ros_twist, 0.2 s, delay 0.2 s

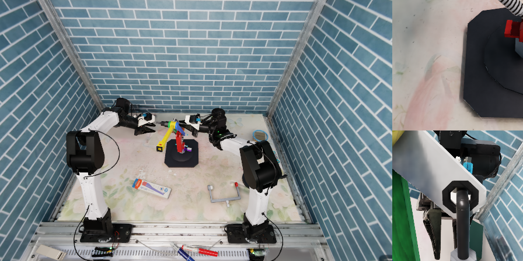R 405 6 264, 17 98 0, 86 -15 48, 10. L 472 162 152, 21 -78 -58, -97 -7 -25, 31. Camera -151 -63 861, 65 -1 -76, 0 -100 1

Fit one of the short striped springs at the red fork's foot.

right_twist: {linear: {x: 0.037, y: -0.007, z: 0.014}, angular: {x: 0.07, y: 0.35, z: -0.03}}
right_gripper: {position: 0.000}
left_twist: {linear: {x: -0.016, y: 0.112, z: -0.030}, angular: {x: 0.11, y: 0.23, z: 0.42}}
left_gripper: {position: 0.032}
